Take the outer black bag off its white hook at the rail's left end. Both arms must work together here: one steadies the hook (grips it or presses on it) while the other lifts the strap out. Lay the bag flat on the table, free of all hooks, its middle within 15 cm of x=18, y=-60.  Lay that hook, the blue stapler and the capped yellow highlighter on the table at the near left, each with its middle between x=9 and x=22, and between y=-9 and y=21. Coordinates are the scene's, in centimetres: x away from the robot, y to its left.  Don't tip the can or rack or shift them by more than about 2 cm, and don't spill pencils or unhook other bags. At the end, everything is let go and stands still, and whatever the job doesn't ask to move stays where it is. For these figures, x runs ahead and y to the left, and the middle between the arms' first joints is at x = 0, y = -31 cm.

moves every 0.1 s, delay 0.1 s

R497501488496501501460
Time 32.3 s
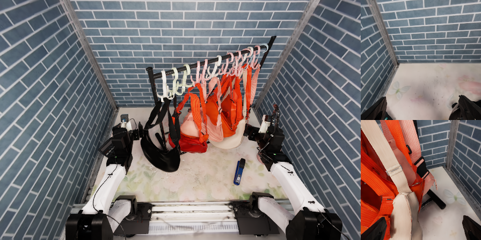C550 R605661372512534593598511483094 L437655371486522597599508513094

R495501476491503501460
R491509466487504502474
R488515462484506503495
R490520464483507503500
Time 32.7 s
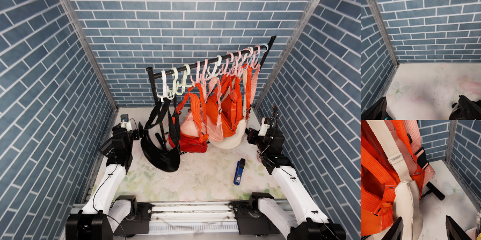C550 R602663365512541591598511482051 L437655371486522597599508513094

R492526464481508503500
R494528463482509502500
R494528462482509502500
R498519471487508501500
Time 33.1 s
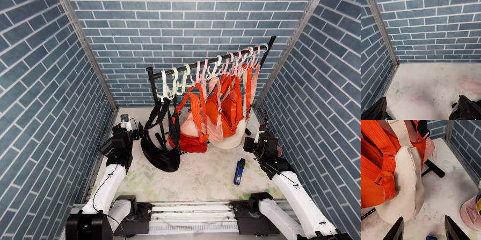C550 R597671355513557581597510477050 L437655371486522597599508513094

R499521470487509501500
R497523468487509501500
R494526463485508501500
R499522469488508501500
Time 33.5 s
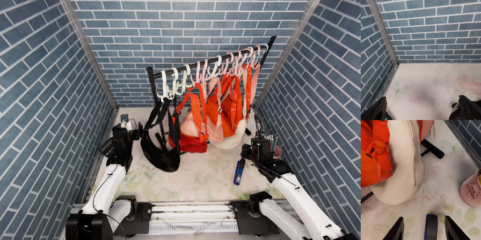C550 R593678346515567573596508473050 L437655371486522597599508513094

R501525468486509500500
R500528466485509500500
R497529464485508500500
R500527467487509499500
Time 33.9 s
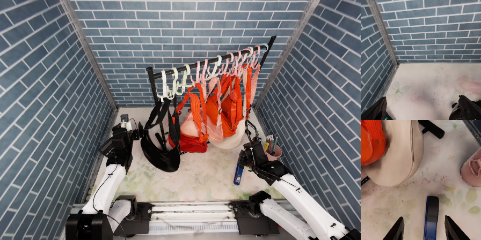C550 R590684338515576564595507469050 L437655371486522597599508513094

R503523471488509498500
R505519475490508498500
R506515479492507498500
R506512482493506497500
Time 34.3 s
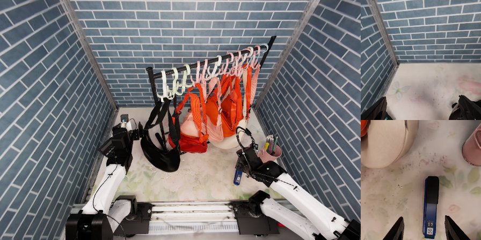C550 R587691331516583554593506465050 L437655371486522597599508513094

R505510485494505497500
R505509486495504497500
R506509487495504496500
R506508487495504496500
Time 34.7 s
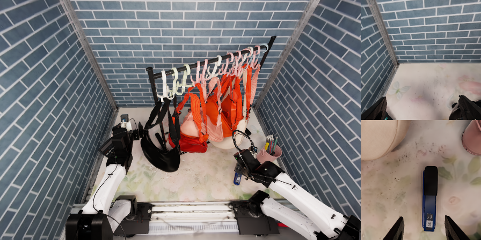C550 R586693327516585550592505462050 L437655371486522597599508513094

R506508488495503496500
R507506490496503496500
R507504492497502496500
R507503493497502496500
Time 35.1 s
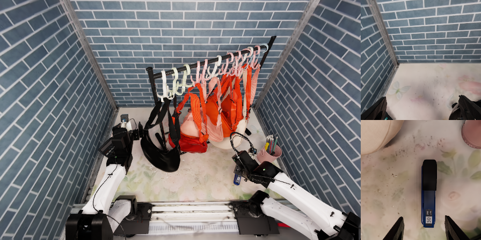C550 R586695325517587547592504460050 L437655371486522597599508513094

R507503494498501496500
R507502494498501496500
R507502495498501496500
R506501496498501496500
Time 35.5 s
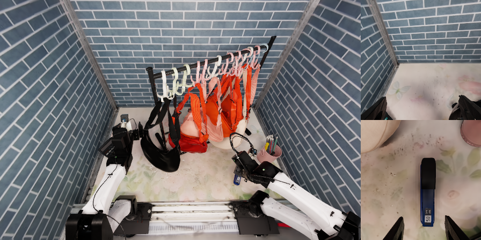C550 R586695325517587546591503460050 L437655371486522597599508513094

R505501498499501497500
R504500499
R502499500
hold
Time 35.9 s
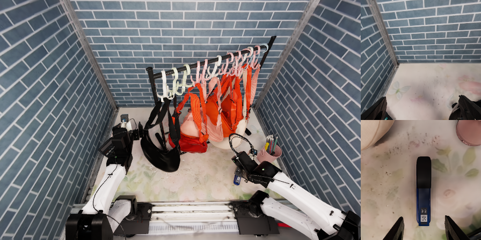C550 R588696324520587545591500459050 L437655371486522597599508513094

hold
hold
R502513504
R504527508501501500500
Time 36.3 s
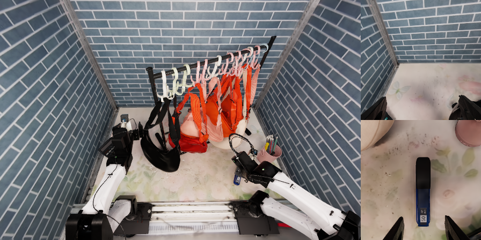C550 R588696324520587545591500459050 L437655371486522597599508513094

R505537511
R501534515
R497526518503499503500
R494520519504498504500
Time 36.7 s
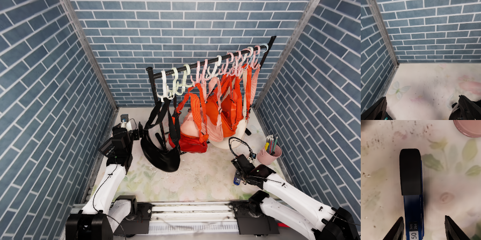C550 R592708324525587541589495456050 L437655371486522597599508513094

R492513517504498505500
R494513513503497504500
R494510512503497504500
R494509511502497504500
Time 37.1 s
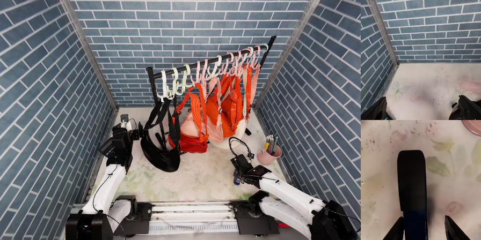C550 R592713327525587543589496455050 L437655371486522597599508513094

R494509511502497504500
R494508510502497504500
R495509509501497504500
R495508509501498504500
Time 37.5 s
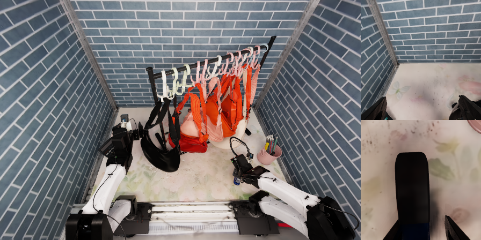C550 R593716329525587543589496455050 L437655371486522597599508513094

R494505508501498504500
R493503507502497504500
R494502505501497503500
R495502504501498503500
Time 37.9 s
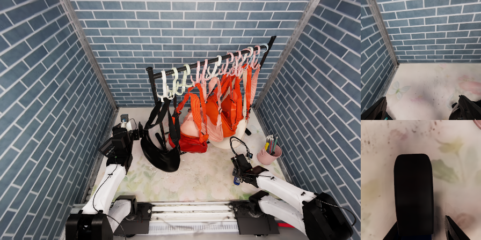C550 R593717330525587543589497455050 L437655371486522597599508513094

R495501503501498503500
R495501503500498503500
R496501502
R497500502
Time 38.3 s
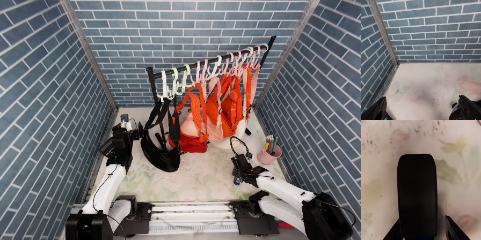C550 R592718330523587544590498456050 L437655371486522597599508513094

R498500501
hold
hold
hold
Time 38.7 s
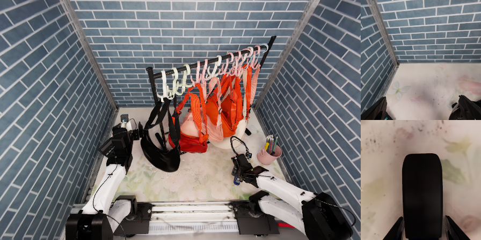C550 R591718331521587544590500457050 L437655371486522597599508513094

hold
R500495500500500500486
R500491500500500500486
R500491500500500500493
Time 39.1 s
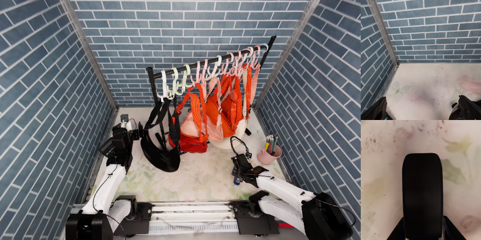C550 R591718330521587544590500457040 L437655371486522597599508513094

R500492501
R500493501
R500494502
R499494503
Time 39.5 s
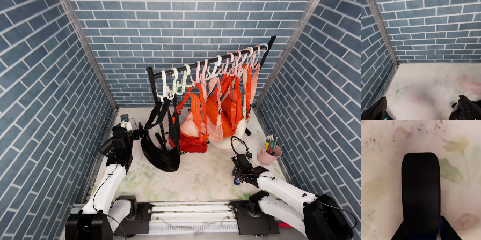C550 R592717330521588543590499457037 L437655371486522597599508513094

R499494503
R499494503
R500497501
hold
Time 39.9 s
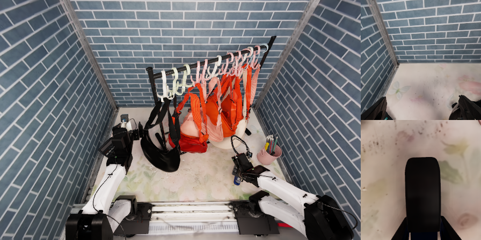C550 R591716331521587544590500457037 L437655371486522597599508513094

hold
hold
hold
hold
R500500500501500500463 L492494497500503500460
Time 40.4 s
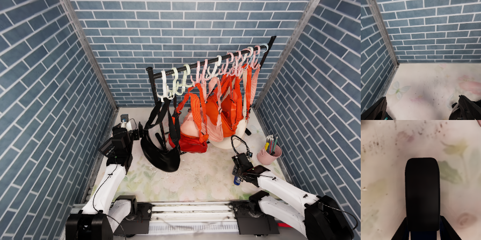C550 R592716330521587544590500457037 L437655371486522597599508513094

R500500500501501500463 L484488495501506499460
R499486500500498499474 L487478495502514498460
R497473500500495499474 L500469496504522497462
R486466498501488500474 L518459500505529497471
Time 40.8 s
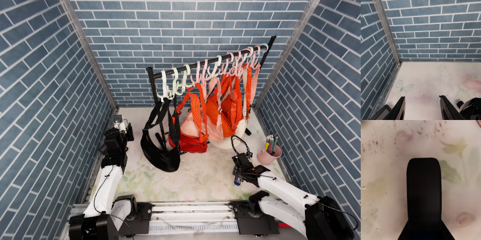C550 R592715330521588543591499458026 L430654370489523597599505510036

R475466497501481500490 L528456500506532497489
R465477489499477500490 L533457500505532497500
R461486485497477499490 L532462500503530497500
R467490487498483499490 L527472500502525497500
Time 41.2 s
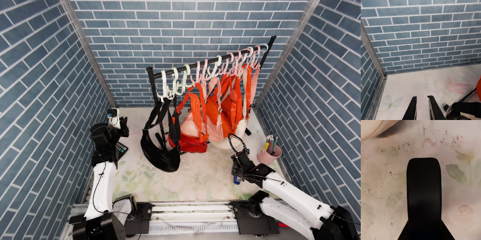C550 R584705328512587547597500477026 L434641370514517598599502485017

R466491489500485500490 L525473499502523498500
R464490490501487502490 L523474498501522498500
R461490491502487502490 L521471498502521498500
R459490492502489502490 L520469497503520498500
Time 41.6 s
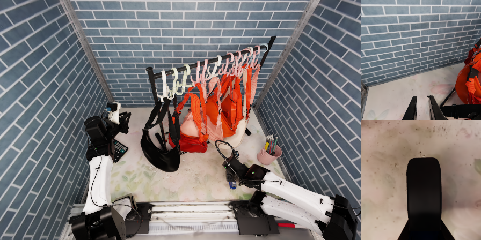C550 R572704323502589545600498499026 L441634371535515593594499465017

R457490492503489503490 L520471496503520498500
R456490492504489503490 L520471497502520498500
R468490497505494503490 L515478497502515498500
R466489498505494504490 L514478496502515498500
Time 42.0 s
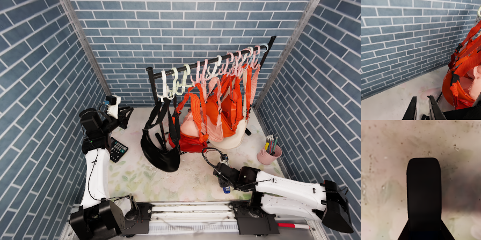C550 R560703317495590542598498517026 L446625372551511585586498449017

R462489498505493504490 L514478496502516498500
R454489494505490505490 L515472498502517498500
R460490497505492505490 L512477497502514498500
R460491497505493506490 L513478495501515498500
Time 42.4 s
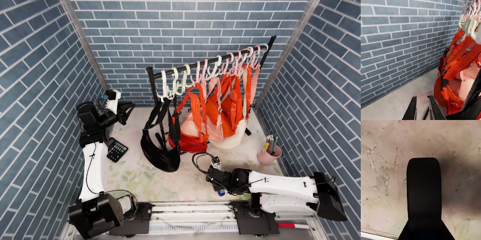C550 R550702313490590541596498529026 L449619372562508578578498438017

R457492496504492505490 L515478495501516497500
R451492493504489505490 L516473497501518497500
R458492496504492505490 L513479496500515498500
R457492496504491506490 L514480495500515498500
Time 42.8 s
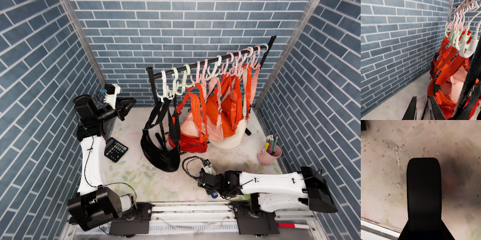C550 R539702310485590540592498538026 L452612372572505569569499428017

R455493495503489505490 L516480494500516497500
R449494492503487504490 L518478495500518497500
R456494493503489505490 L514482496500515498500
R454494493502488505490 L514483496500515498500
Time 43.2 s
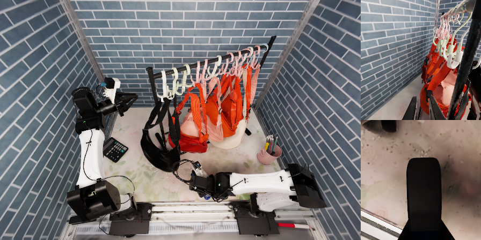C550 R528702308480590539588498548026 L456607372581503559559499419017

R453495494502488505490 L515485496500516498500
R446495493501486504490 L517484497499518498500
R454495493501488505490 L513487497500515498500
R453494494501487505490 L513489497500514499500
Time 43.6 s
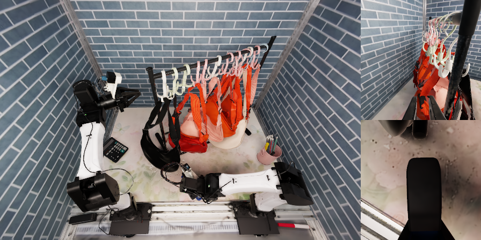C550 R516702306476590537582498557026 L460602372588501547547498412016

R452495496501487505490 L514492497500513499500
R445496496501485505490 L516491499501513500500
R454495496501488505490 L512494499500510500500
R454495497501487505490 L507495499500507500500
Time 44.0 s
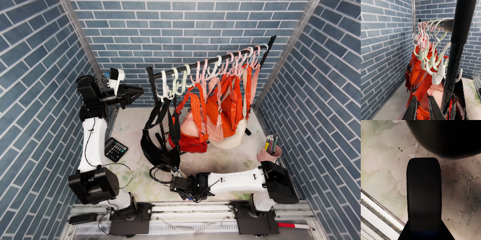C550 R504703306472590534575499567026 L464600372593501536536498407016

R451494499502487505490 L503496498500504500500
R444495500502486505490 L502498498
R454496500501488505490 L501499499
R455495502501488505490 L501499500
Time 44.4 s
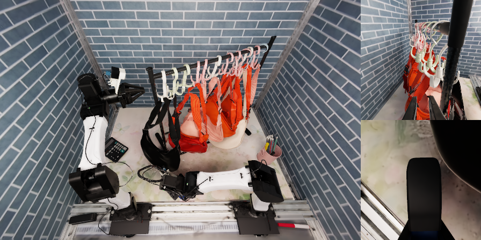C550 R491703305467589530566499575026 L465600372594500533533499406016

R454495503501487505490
R446495505501486505490
R457496504501489504490
R458497504501488503490
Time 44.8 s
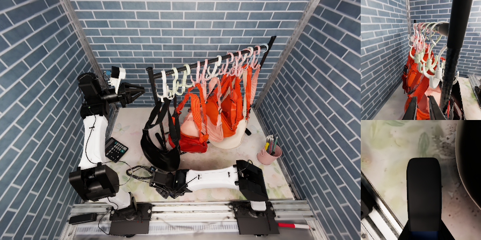C550 R478703306462589527557500582026 L465599372595500532532499405016

R458498503501487503490
R450499505500485503490
R460500504500488503490
R461503503500486502490
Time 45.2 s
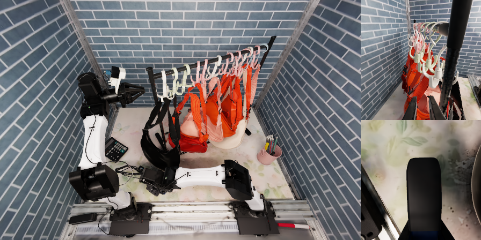C550 R466703308458588522547500588026 L465599372595501531531499405016

R461506502500484502490
R456507503500482502490
R467506501500486503490
R476509500500486501490
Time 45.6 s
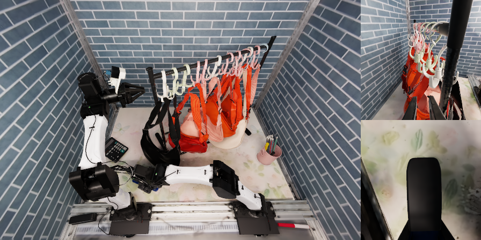C550 R454706310455588517535500594026 L465599372595501531531499405016

R481511498500485501490
R477511498500485502490
R479510498499487502490
R485510498499491502490
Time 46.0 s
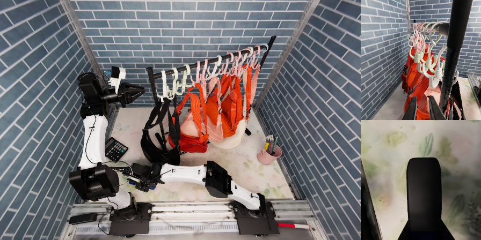C550 R450710311456589512523499597026 L465599372595501531531499405016

R489508497499494503490
R491506497499496504490
R491507497499497504490
R491510498499498504490
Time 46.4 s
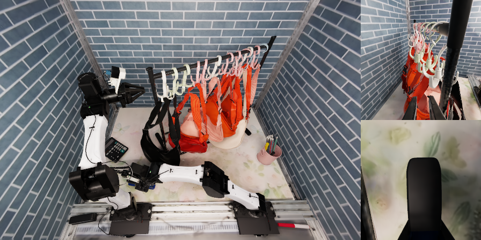C550 R449712311456589510518499598026 L465599372595501531531499405016

R491512498499498504490
R491513498499498504490
R491511498499498504490
R491508498499499504490
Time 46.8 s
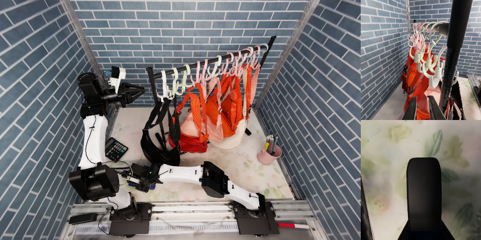C550 R449714311456589509518498598026 L465599372595501531531499405016

R491506498499499504490
R492506498499499504490
R492506498499499503490
R492506498499499503490
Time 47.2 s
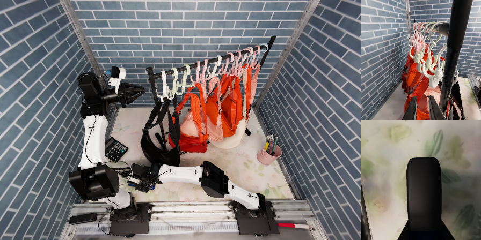C550 R448715311455589509517498598026 L465599372595501531531499405016

R494505498499499503490
R496504499
R498504499
R500503499
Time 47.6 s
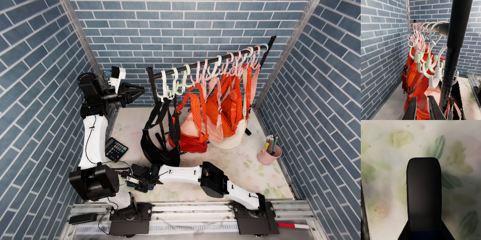C550 R446715310452588509517499599026 L465599372595501531531499405016

R500503499
R500503499
R501503499
R501503499
R501503499
R502503499
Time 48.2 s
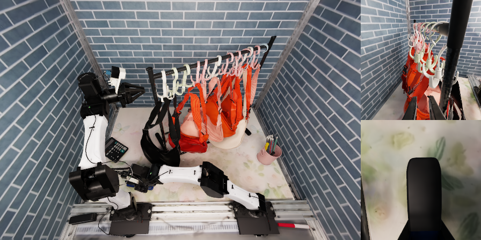C550 R446715310452587508517500599026 L465599372595501531531499405016

R502503499
R502503499
R502503499
R502502499499500498514
R502502500499500498514
R502502500499500498513
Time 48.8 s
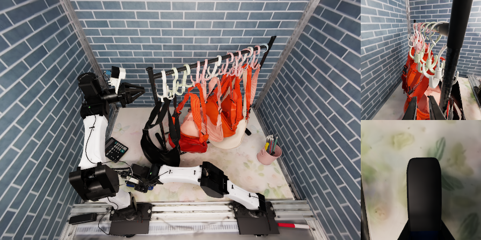C550 R446716310452587508517500599033 L465599372595501531531499405016

R502499500
R500494501
R499491502
R502477501501501502500
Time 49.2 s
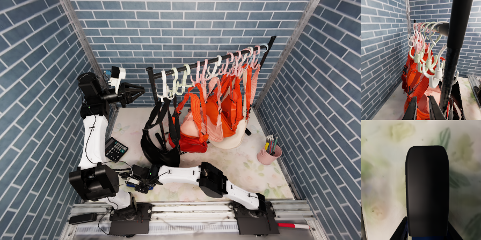C550 R447718310454588507516501599039 L465599372595501531531499405016

R507466500
R508465500
R509454503508506505500
R510446507513512509500
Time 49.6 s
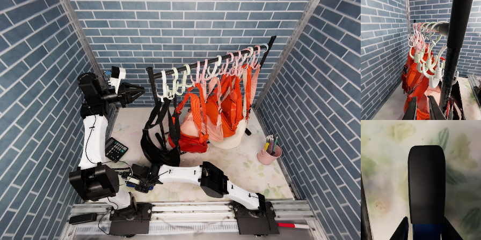C550 R448715310455589507516500599039 L465599372595501531531499405016

R513442512517517511500
R511438515520519514500
R509438518521520515500
R512439523521521515500
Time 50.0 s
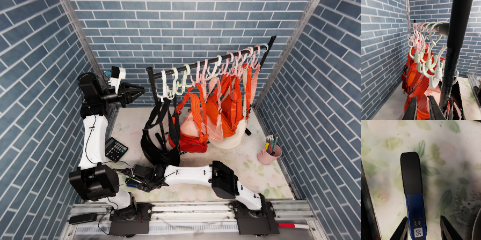C550 R453702312452584525528488595039 L465599372595501531531499405016

R509451521516517513500
R511451522516517512500
R514449522517517513500
R513455517515515511500
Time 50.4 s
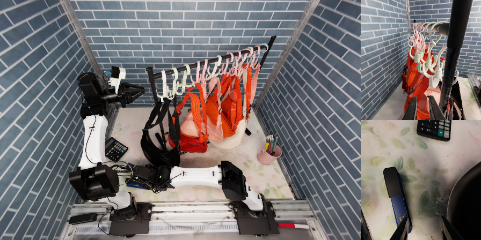C550 R456691317450575544543477587039 L465599372595501531531499405016

R515449517516515512500
R515444519517517514500
R516452516515515512500
R518448517515516513500
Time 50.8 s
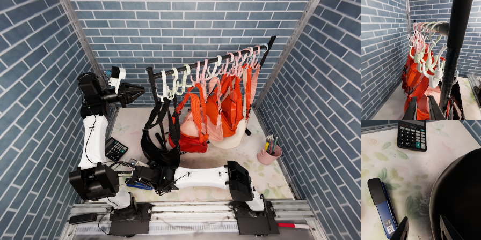C550 R459682322452564559554469578039 L465599372595501531531499405016

R520446518516517513500
R518452516514515512500
R520448517516516513500
R522446518517517513500
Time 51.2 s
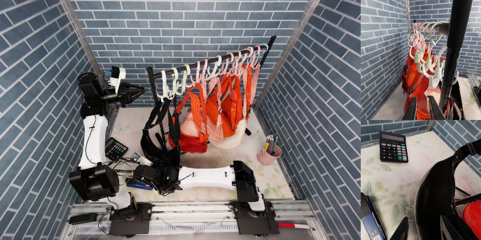C550 R463672326455553572565464567039 L465599372595501531531499405016

R521451515515515512500
R523448515516516513500
R525445516517517513500
R523450514515515511500
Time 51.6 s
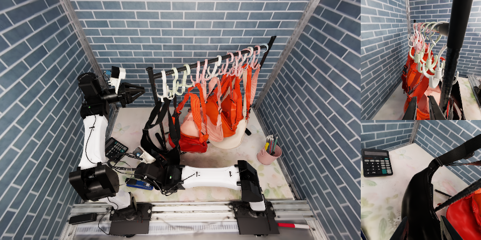C550 R466662331461540583575462554039 L465599372595501531531499405016

R525447514515516512500
R527444516516517512500
R526448514515516511500
R529445515515517512500 L504501499500501500500
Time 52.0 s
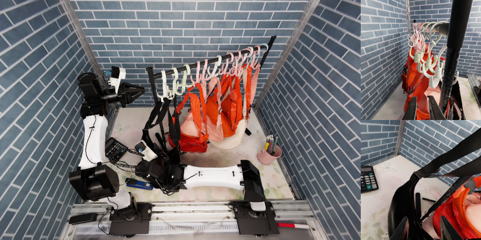C550 R470651335468526591583461540039 L465599372595501531531499405016

R531444515515518512500 L508502498500503500500
R530448515513517512500 L508502498500503500500
R532447516513518512500 L508503499500503500500
R532448515512518512500 L507504499499503499500
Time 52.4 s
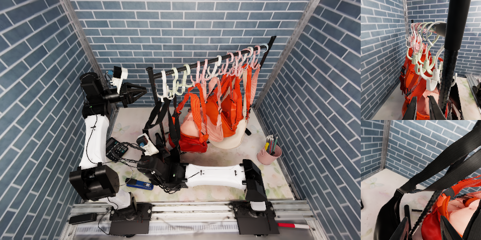C550 R474640339478512597590464525039 L468599371596500529529499404016

R531450513510517512500 L507504500499503499500
R528458510508514510500 L505506500
R525463508506512509500 L504507500498502499500
R523466506505510509500 L504507500498502500500
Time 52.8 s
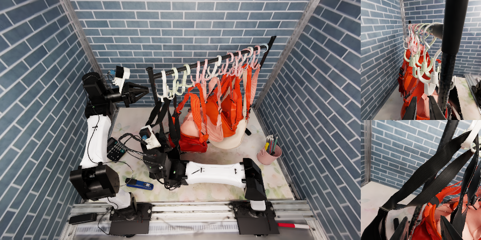C550 R478630343490502599594468510039 L470599371596500527527500404016

R520470505504509508500 L504506499
R518472505503508508500 L503506499498502500500
R516475504503507508500 L502506499
R514480504502507507500 L502505499
